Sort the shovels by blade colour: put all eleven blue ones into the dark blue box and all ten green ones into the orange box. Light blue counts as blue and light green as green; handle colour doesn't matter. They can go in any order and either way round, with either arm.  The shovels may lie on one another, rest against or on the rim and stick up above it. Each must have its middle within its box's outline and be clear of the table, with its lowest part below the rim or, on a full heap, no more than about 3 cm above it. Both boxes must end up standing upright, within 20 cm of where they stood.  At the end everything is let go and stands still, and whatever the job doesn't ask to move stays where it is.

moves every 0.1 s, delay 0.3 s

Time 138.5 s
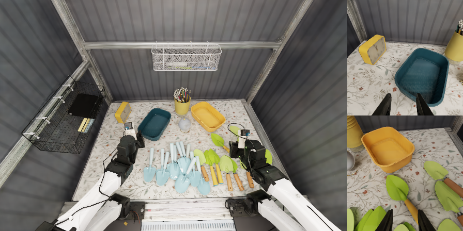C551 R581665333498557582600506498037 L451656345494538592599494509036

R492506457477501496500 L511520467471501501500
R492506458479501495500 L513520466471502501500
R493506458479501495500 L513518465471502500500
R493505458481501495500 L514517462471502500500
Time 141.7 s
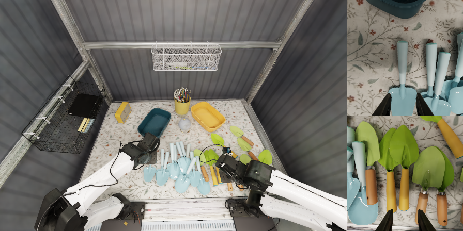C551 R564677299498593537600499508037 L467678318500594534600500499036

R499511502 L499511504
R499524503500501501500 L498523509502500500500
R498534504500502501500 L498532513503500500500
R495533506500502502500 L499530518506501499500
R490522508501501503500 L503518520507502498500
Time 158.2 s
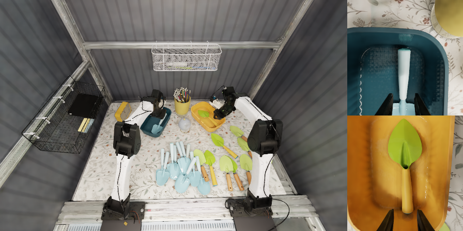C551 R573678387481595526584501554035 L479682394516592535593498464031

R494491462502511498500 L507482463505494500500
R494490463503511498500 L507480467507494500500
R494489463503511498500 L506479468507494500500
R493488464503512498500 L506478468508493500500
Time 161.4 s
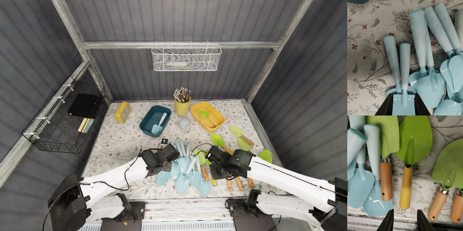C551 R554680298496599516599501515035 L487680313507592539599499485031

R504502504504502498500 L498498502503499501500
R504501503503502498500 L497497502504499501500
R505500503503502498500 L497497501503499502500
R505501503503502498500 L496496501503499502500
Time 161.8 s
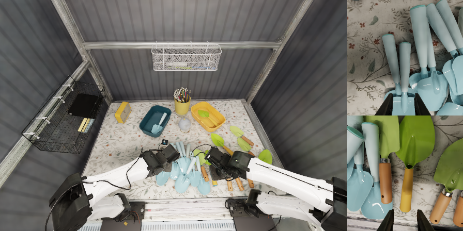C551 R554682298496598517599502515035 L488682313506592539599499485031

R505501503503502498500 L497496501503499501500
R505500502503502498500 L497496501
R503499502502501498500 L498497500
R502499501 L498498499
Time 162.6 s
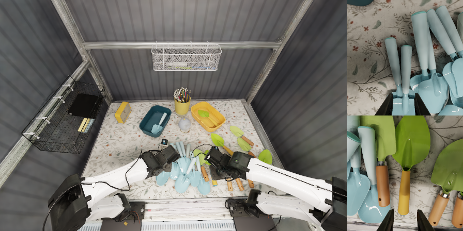C551 R555682299498598520599500513035 L487681313506590542599501486031

hold
R498508503505502501500 L504508508500500500494
R498516506510503502500 L507515516500501500494
R498523507513505502500 L509522522
R496522511515506503500 L510525524501502500500
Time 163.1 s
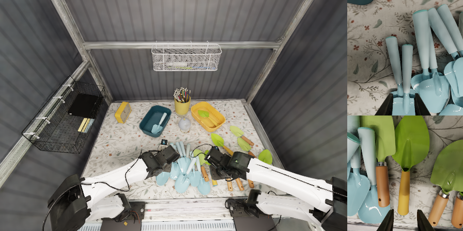C551 R555682299498598520599499513035 L487682313505591542599501486030

R493514513513506504500 L510518520501503498500
R493511513510505504500 L510516515502503497500
R494509512507504503500 L509515512501502497500
R496510509504502502500 L507516509500502498500
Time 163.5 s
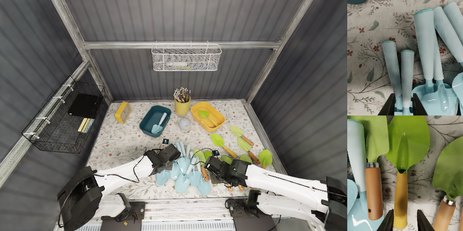C551 R556690299500596529599497511035 L488688317503591542599503486026

R497511506 L506515508
R498509505 L505511507
R498508504 L505510506
R499508504 L505511505
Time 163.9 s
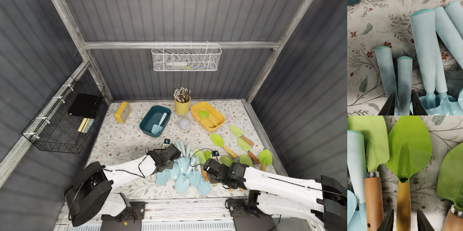C551 R555693301498594535600499508035 L489692320504590543599503485026

R500510504 L504513505
R501511504 L504514504
R501508503 L503511504
R500505503 L503508503
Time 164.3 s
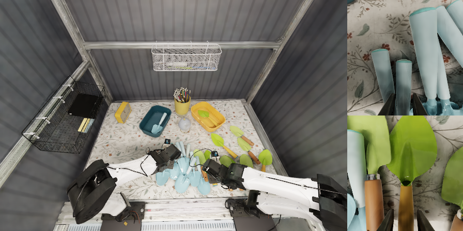C551 R554695302497593536600500508035 L490694321504590544599503485026

R500503503 L503506503
R501503502 L503505503
R502503502 L503505502
R502503502 L502505502
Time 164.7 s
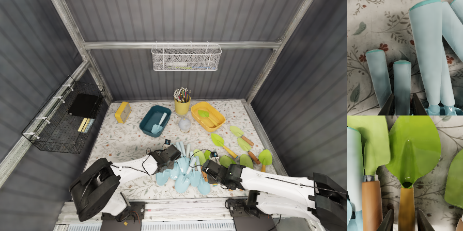C551 R554696302496593536600501508035 L490696321504590544599503485026

R502503501 L502504501
R502502501 L502502501
hold
hold
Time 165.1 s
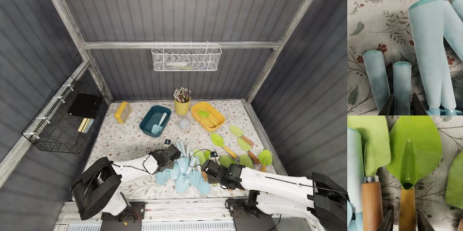C551 R554697302497593536600501508035 L490697322505590543599502484026

hold
hold
hold
R500500500500500500466 L500499500500500500474
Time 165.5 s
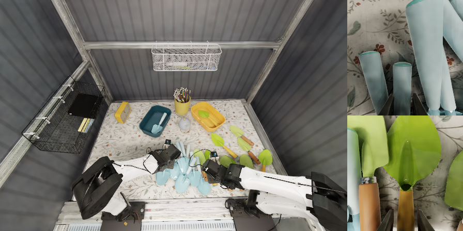C551 R554697302497593536600500508035 L490697322506590542599501484026

R500500500500500500466 L500500500500500500474
R500500500500500500479 L500500500500500500479
R499500500500500500479 L500499500500500500479
R499500500500500500480 L500499500500500500479
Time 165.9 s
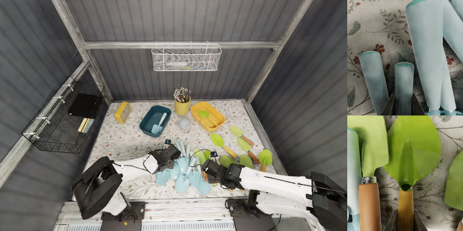C551 R554697302497593536600500508022 L490697322506590542599501484022

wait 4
R505487500 L500486500
R511475501 L500472501
R510456503 L500453503
R505442504 L500439506
R501443511499496501490 L496442513501501499490
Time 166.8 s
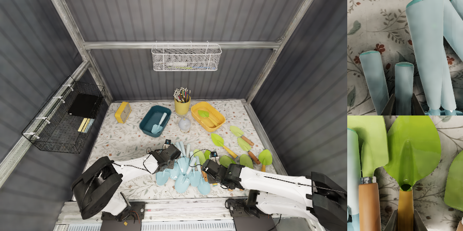C551 R555696302498593536600499508022 L490697322505591542599502483022

R504452516498495499490 L491453518499502501490
R508468522496493497490 L485472524497503503490
R506478527496491497490 L486482529497505503490
R502487532496488499490 L488493533497506503490
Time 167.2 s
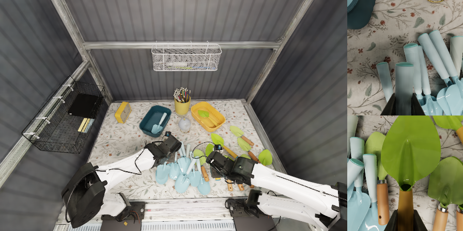C551 R556680307496592539600501507022 L491680326508589545599499484022

R498491536497487501490 L491498535498507502490
R494491539499486502490 L494498538499508501490
R490490543501485504490 L495496540500508500490
R488489546502485505490 L496494543501508499490
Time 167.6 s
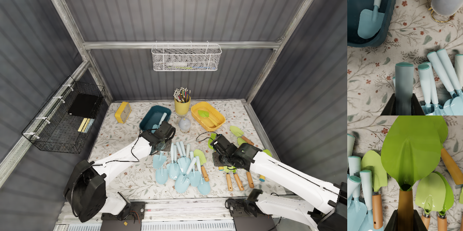C551 R560675316500594535600497509022 L486674337506590542599501484022

R489489548502485505490 L496494543501508499490
R489489548502485505490 L497495543501508499490
R489489548503485505490 L497496543501508500490
R490489548503485505490 L496497542500507500490
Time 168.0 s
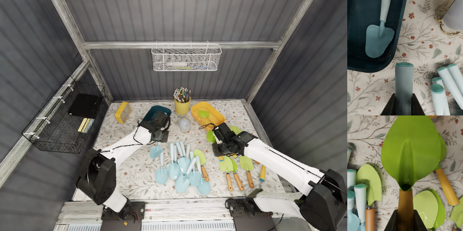C551 R561675329498595531598496518022 L482675350507591540598502480022

R490489548503486505490 L495497542500507500490
R491489548503486505490 L494497541500507499490
R491490547502486505490 L494497540500507500490
R491490546502486505490 L494498540500507500490
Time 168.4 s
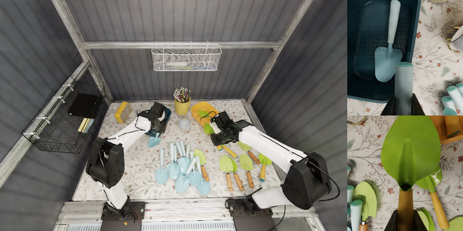C551 R562675343495595530596496527022 L479675365508591540597502476022

R492490545502487505490 L494498540499507500490
R493491543501487504490 L494499539499507500490
R494492542500487504490 L493500538498506500490
R494493541499488504490 L493502537498506500490
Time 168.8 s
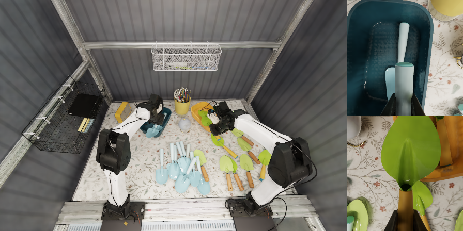C551 R562674359491595530593497536022 L476674379509591541596503472022

R494495540499488504490 L493503536498506500490
R494500537499489504490 L493509534498505499490
R495505535498489504490 L493514531498505499490
R495517526498490503490 L495526522498505499490
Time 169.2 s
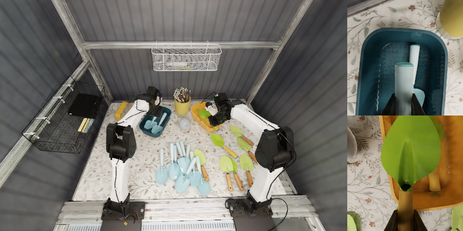C551 R562674374489595530590497544022 L473674395511591541595503468022

R495525518498491504490 L497535514497505500490
R494520508498493504490 L500529505497504500490
R492517506500494505490 L503525504498503499490
R492515505502495505490 L505521504
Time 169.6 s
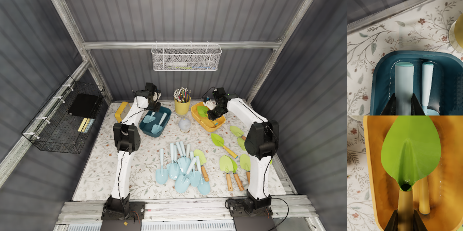C551 R563679386487595528586497551022 L469679406512590541594503466022

R492516504503496505490 L504520504
R493517503502497505490 L504522503
R492508505502498505490 L504510505
R492504506503498505490 L504502508504501498490
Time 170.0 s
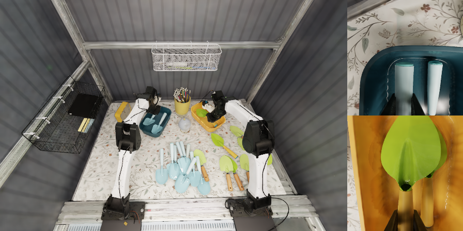C551 R563686386487596525584498555022 L469687405512592537593503464022

R493505505502498505490 L504501507504501498490
R493509503501498505490 L503505505503501498490
R493509502500498505490 L503507502
R493510502500498505490 L503505503
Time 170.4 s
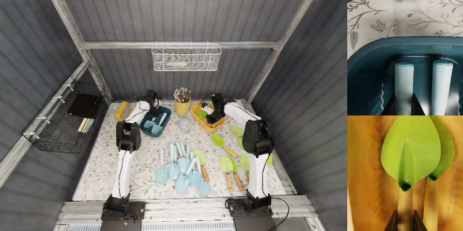C551 R563690386486596526583497555022 L469693405512593536593502463022

R494511501500498505490 L503503504503501498490
R494509501500498505490 L503500504502501499490
R494505501500498505490 L503500501
R493502502501498505490 L502499500
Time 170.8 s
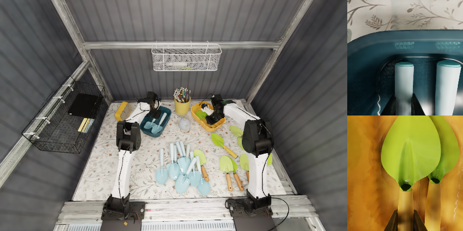C551 R563692386486596526583497555022 L469696405512592536593502463022

R493501502501498505490 L502499500
R493501501500498505490 L502500500
R493500500500498505490 L502499500
R495500500500499504490 L502500500
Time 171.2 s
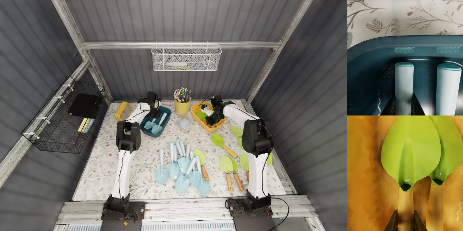C551 R563694386486596526583497555022 L469696406512592537593502463022

R496500501 L502499500
R498500500 L502499500
L502500500
hold
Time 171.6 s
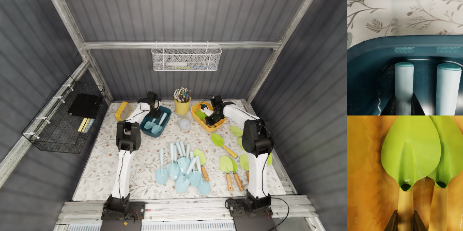C551 R561694386483595526583500556022 L469696406512592537593502463022

hold
hold
R501501500500500500514 L501500500501500499514
R501500500500500500513 L501499500501500500513
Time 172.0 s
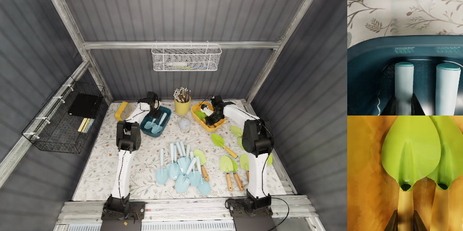C551 R561694387481595526582501557022 L469696406513592537593502463021

R501500500500500500511 L501500500501500500511
L500497501
L501497501
L500496501
R500484499 L500479501
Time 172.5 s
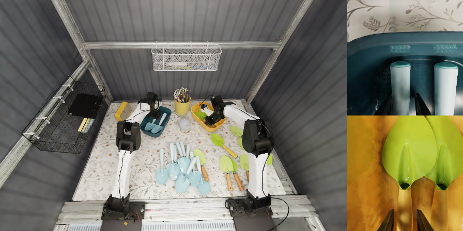C551 R561694387481595527583501556034 L469697406513592537593502462033

R500468499 L500461501
R499451495499501499500 L501444499502499499500
R498438493501502499500 L501435496503498499500
R497444479500504499500 L502449480499496500500
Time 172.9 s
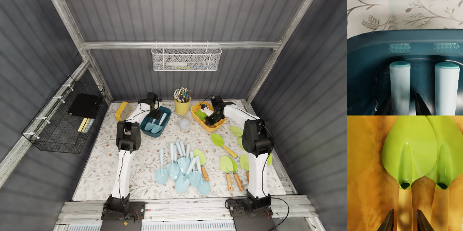C551 R561693386481595526583501556034 L469697406513592536593502462033

R497450467499505499500 L503459467496495500500
R494460459500507499500 L503471459496494500500
R491472454500507498500 L506481455498494501500
R491482453499508498500 L507489456500493501500
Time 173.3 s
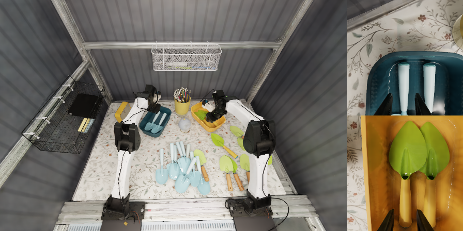C551 R561682385482595525583501555034 L469680406514590540593502464033

R492486459501509498500 L507492463503492500500
R493486463503510499500 L506491469505491500500
R493485464504510499500 L505491470506490500500
R492483465505511499500 L505491470506490500500
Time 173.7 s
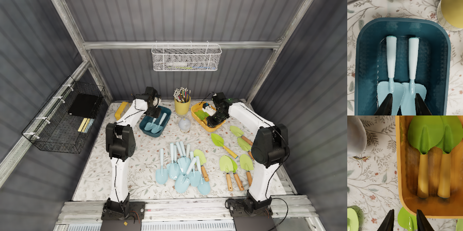C551 R559676370484596521585503552034 L472675388513593535594500467033

R492483466505511499500 L506491468505489500500
R492485465504511499500 L506491468505489500500
R494487464503512499500 L505493468505489500500
R494488463503512499500 L504494466504489500500
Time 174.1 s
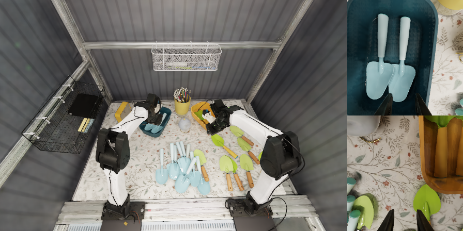C551 R556676356486597521588503547034 L474675375511592537596500472033

R494489463503512499500 L503495466504488500500
R495489463503512499500 L503495466504488501500
R496489462503512499500 L503496465504488501500
R497490461502513499500 L502497465503488501500
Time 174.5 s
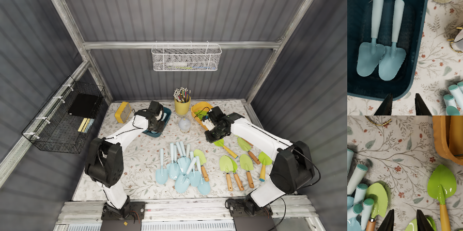C551 R552675343489597521592502540034 L477674362509592539598500479033

R498491460502513498500 L501498464503488501500
R499492459501513498500 L500499464503488501500
R500494459501513498500 L500501463503488502500
R501494459501512498500 L499502463502489502500
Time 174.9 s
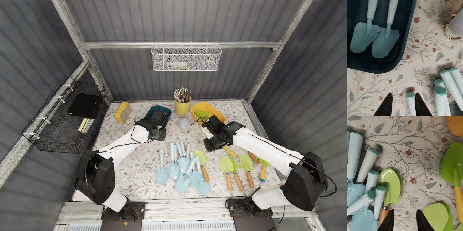C551 R549674330490597521594502534034 L480673348507591541599500485033

R501494459501512498500 L499503462502489502500
R501494460502512498500 L497504461501489502500
R501494461502512498500 L496504461501489503500
R505495474502510498500 L493503474501490503500
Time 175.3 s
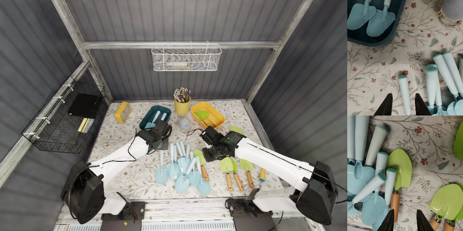C551 R546674318492598521596502528034 L483673337505590543600499490033

R506497478503510498500 L492506478501490504500
R506500481503509498500 L491508479501491504500
R505500479503508498500 L492509478501492505500
R505498485503506498500 L492506483501494504500
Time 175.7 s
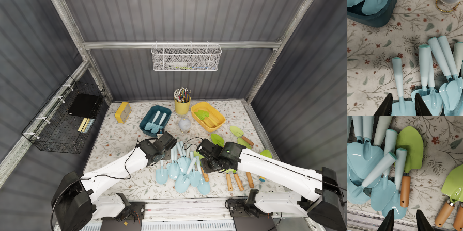C551 R543674304493598520597503523034 L486674324505590544600497495033

R506501494504506499500 L491508493501494504500
R507504499504506499500 L490510499501494504500
R506505501504504499500 L491512501501495504500
R502504502505503500500 L493511502502496504500
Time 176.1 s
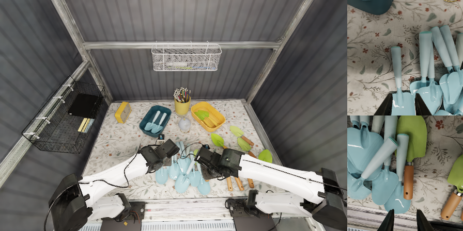C551 R542675298494598519598502519034 L486676317503590544600498499033

R500503503505502500500 L494512503502497504500
R501504503505502500500 L494512503502497504500
R501504504505502500500 L495513503502498504500
R502503504505502499500 L495511503501498505500
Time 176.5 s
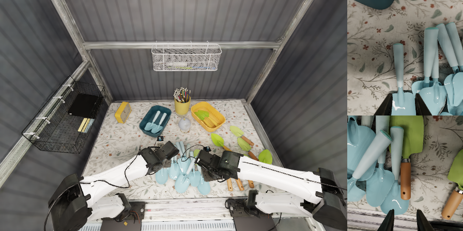C551 R544679297496598518599501517034 L485679316502590543600497501033

R501500504505502499500 L495508503501498505500
R501498504505501499500 L495505503501498505500
R502497504504501499500 L494503502502498504500
R503497504504501498500 L494503502501498504500
